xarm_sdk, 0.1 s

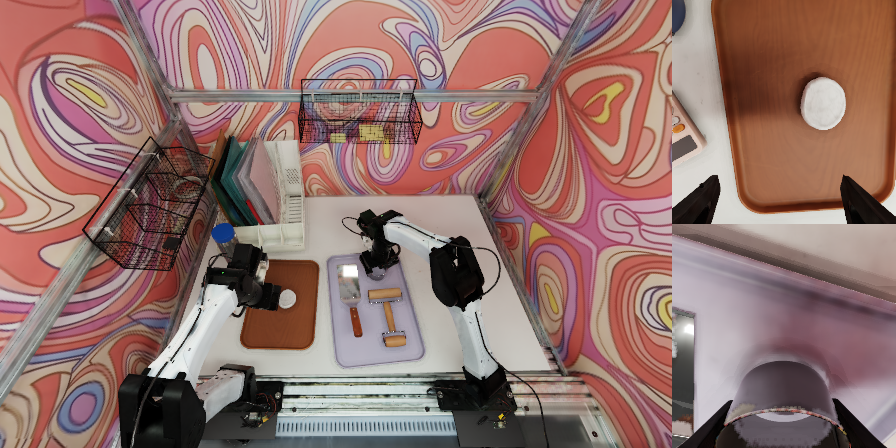R 370 -80 26, -2 -1 -100, 36 -93 0, 66. L 228 277 111, 30 -3 -95, -12 -99 0, 84. Camera -128 59 870, 64 0 -77, 0 -100 -1
right.set_servo_cartesian([370.1, -79.6, 25.8, -179.9, 1.2, 21.1])
right.set_gripper_position(612)
left.set_servo_cartesian([227.9, 276.8, 110.6, -179.9, -17.3, -6.8])
left.set_gripper_position(779)

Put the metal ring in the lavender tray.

right.set_servo_cartesian([372.7, -83.1, 22.8, -180.0, 1.3, 20.2])
right.set_gripper_position(513)
left.set_servo_cartesian([227.8, 276.8, 110.6, -179.9, -17.2, -6.8])
left.set_gripper_position(780)
